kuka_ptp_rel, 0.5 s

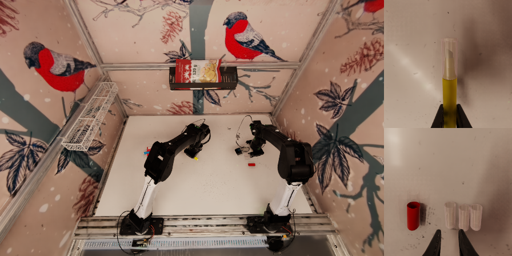R joints 1 111 81 -57 0 -101, 362 -299 42, 1 -1 -100, 98 21 1, 22. L joints -37 128 108 -70 -8 -90, 357 64 53, 6 13 -99, 79 -61 -3, 14. Camera -118 64 881, 64 0 -77, -1 -100 0

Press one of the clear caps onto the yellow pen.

R: PTP_REL {A1 -0.01, A2 -0.04, A3 0.15, A4 -0.07, A5 -0.16, A6 -0.07}
R: GRIP(20.5)
L: PTP_REL {A1 1.24, A2 4.35, A3 4.97, A4 -4.33, A5 3.05, A6 -17.47}
L: GRIP(0.0)
